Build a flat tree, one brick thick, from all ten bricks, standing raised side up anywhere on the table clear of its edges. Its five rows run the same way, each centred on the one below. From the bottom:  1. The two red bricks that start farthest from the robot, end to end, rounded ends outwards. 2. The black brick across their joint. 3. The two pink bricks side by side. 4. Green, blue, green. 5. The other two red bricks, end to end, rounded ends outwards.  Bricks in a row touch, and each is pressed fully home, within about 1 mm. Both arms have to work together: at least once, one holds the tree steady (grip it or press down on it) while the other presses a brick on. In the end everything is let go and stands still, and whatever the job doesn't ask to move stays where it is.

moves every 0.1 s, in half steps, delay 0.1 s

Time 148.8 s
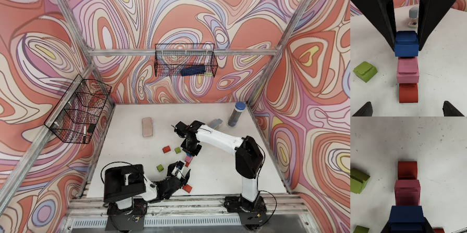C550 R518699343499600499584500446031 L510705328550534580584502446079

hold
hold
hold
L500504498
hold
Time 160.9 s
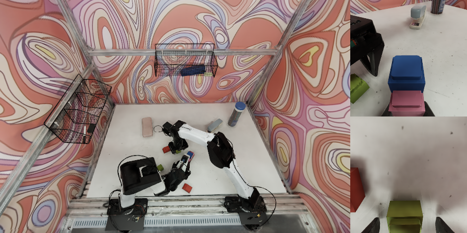C550 R502717356503600497591499542063 L516709338549534581585502448031

R492500506 L498500500
R495496505 L498500500
R495494505
R497494505
R497494505
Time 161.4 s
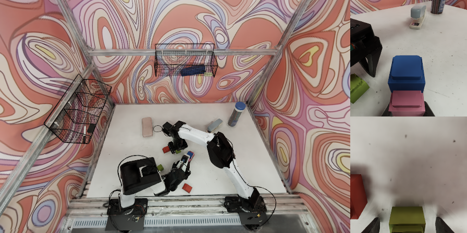C550 R501718357502600498591500542063 L516709338549534581585502448031

R497494503
R498494501
R498494501
R500494502
R500494502
R500494502
R500494502
R500494502
R500494502
R500494502
R498494501
R498494501500500502460
R498494501500500502460
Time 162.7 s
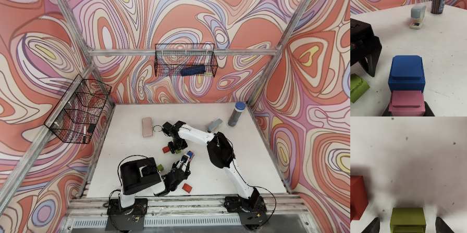C550 R501718357501600498591500542054 L515709338549534581585502448031

R500494502500500502460
R498494500500500502469
R498496500500500502470
R498496500500500500470
R500480502502500500490
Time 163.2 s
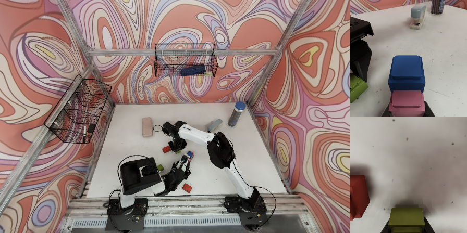C550 R500718357501600499591500542031 L515709338549534581585502448031

R500462502
R502416499505506505490
R507376496506514508490
R533364481504544507490
R554372470499574504490
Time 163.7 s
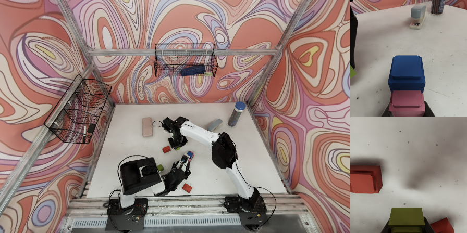C550 R500704358496600503592503540030 L515709338549534581585502448031

R583406452492602500490
R600440443484618496490
R604484440481622493490
R597508447482620496490
R568546481485592492490
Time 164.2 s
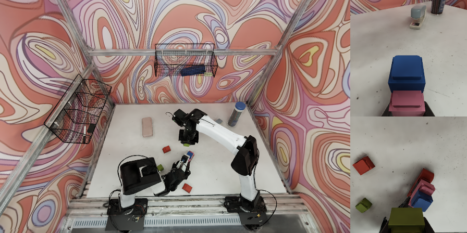C550 R515683350494600505598507482030 L515709338549534581585502448031

R540570515490566491490
R515588532493538494490
R508604527492520492490
R504600511492510492490
R497586503494506492490
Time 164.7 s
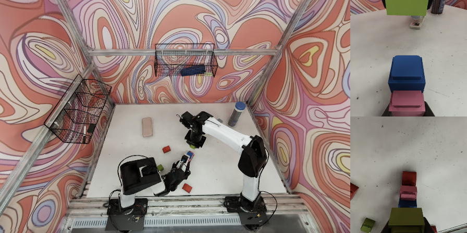C550 R523690351497600502587504451030 L515709338549534581585502448031

R496568501495504495490
R496558499495504495490
R500552500494502492490
R503548497492502492490
R505546495492502492490
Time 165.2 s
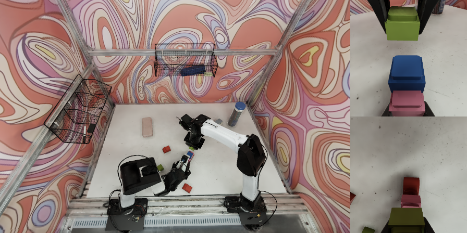C550 R522695352496600503586505449030 L515709338549534581585502448031

R505544495492502492490
R506542493492502492490
R506542493492502492490
R506538493492502492490
R503524497495502495490
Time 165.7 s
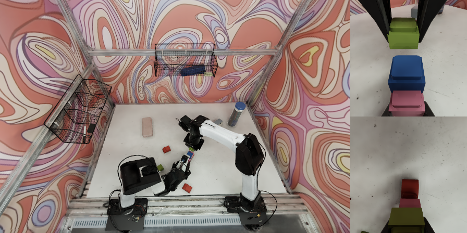C550 R522699352498600501586502449030 L515709338549534581585502448031

R500508500
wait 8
R501498496
R499500494
R498502491
R494502488502500500490
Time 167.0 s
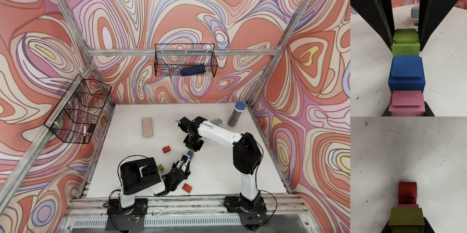C550 R523702351500600499585499448031 L515709338549534581585502448031

R492498490
R490496489
R491492494505498503490
R495492497505498503490
R497494495
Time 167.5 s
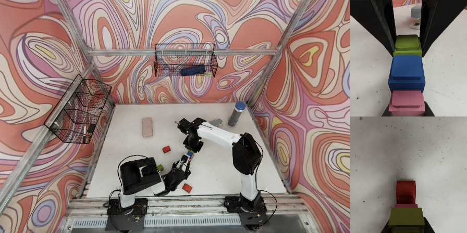C550 R522703350500600498585499448031 L515709338549534581585502448031

R497496495
R497500495502498500490
R497504495
R497504495
R499502498
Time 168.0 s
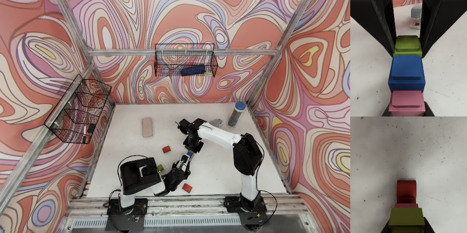C550 R522703350499600499585500448031 L515709338549534581585502448031

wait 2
R499506498
R499510498
R499514498
R500518498499500498490
R500518498
R500514498
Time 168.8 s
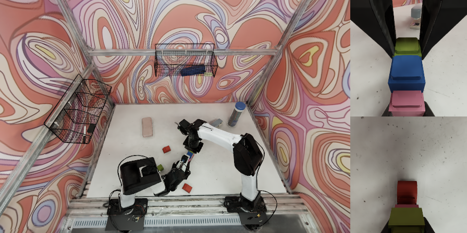C550 R522703350499600500585501448031 L515709338549534581585502448031

R500514498
R501514496
R501514496
R500514498
R500510498
R500510498
R500510498
R500510498
R500510498
R500510498
R500510498
R501510496
R500510498
R500510498
R500504498
R500498500
R500498500497498497538 L502500499500500500540
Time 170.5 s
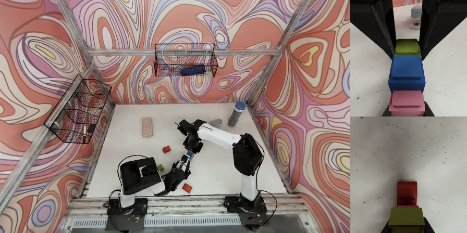C550 R522704350499600500585501448031 L515709338548534581585502448031

R500498500496498499538 L502500499500500500540
R500498500498498500532 L502500500500500500534
R500484502 L502496500
R499476504 L504496501
R499476504 L504494501
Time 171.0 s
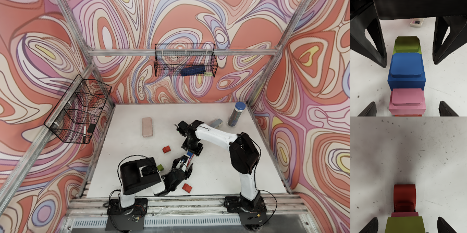C550 R522707349502600497585497448067 L515710338548535580585503448071

R500476502 L504494501
R497458503505500505500 L497482487501500496500
R497440505505500505500 L489470475502500492500
R500406498508498508500 L463466456494502501494
R507386489508494510500 L443472444484506508494
R538410445505480505489 L411488459455516535484
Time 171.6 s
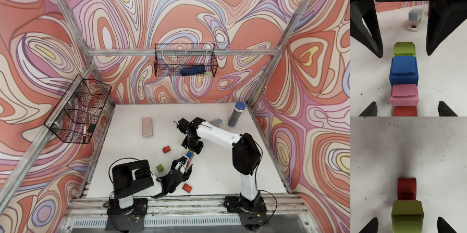C550 R521701350501600499586499448067 L514706335550533580584501446069

R560442409501466502489 L389512474429528559487
R583484374499448498488 L367546481407540589493
R589506365499438496494 L356578466390554612500
R588514371500428500500 L348586448381562624500
R582514379503422503500 L337572431377566623500
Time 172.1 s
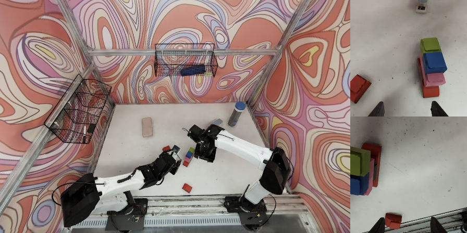C550 R536690328500600499596500472052 L498697337545565562579503439053

R570514387505414505500 L348554421386562611500
R560516391503410505500 L360542416395558599500
R519520410502398500500 L393536413420546572500
R484526428499388496500 L424534421444534546500
R447528446497390495500 L453524440465520527500
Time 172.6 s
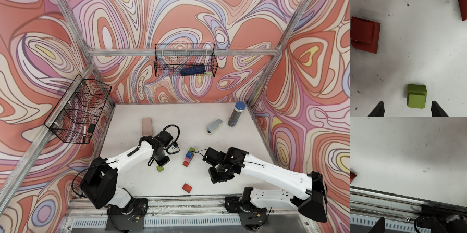C550 R549692306497600501598502521052 L479703336508599514560506420053

R431532459499396496500 L474516463478510513500
R422526472500414500500 L485510478486504507500
R412516479501430506500 L488508483488502506500
R426512493502454511500 L488508483488502506500
R445514499502472511500 L488508483488500506500
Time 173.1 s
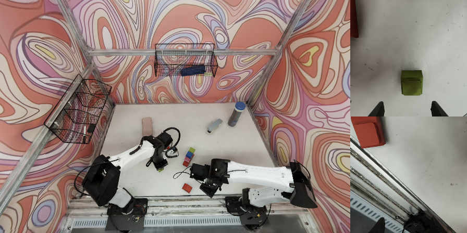C550 R537697295504600498563499578052 L475706331500600504552503415053

R469516503500486508500 L488508483488500506500
R479514501501492506500 L488508483488500506500
R484512500501496506500 L489506485491500504500
R488510499 L493504488493500503500
R492510500 L497502493
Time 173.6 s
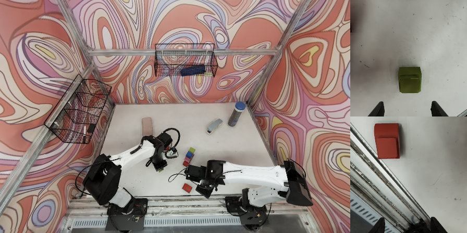C550 R533698295501600499556500583052 L474706329498600500552501415053

R496510499 L499502496
R496510499
R496508499
R496506499
R498504500
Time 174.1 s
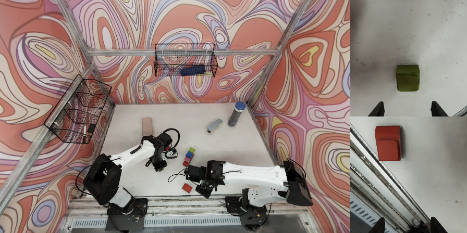C550 R532699295500600500556500583052 L473706328498600498552500415053

hold
hold
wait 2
L500514500
L498526500500498500500
L500546500
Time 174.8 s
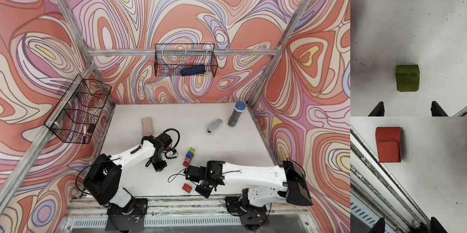C550 R532700295500600500555500583052 L473707328497600498552500415053

L503558505502496499500
L506552510505496497500
L509540514507496496500
L512522517508496494500
L512512517507496496500
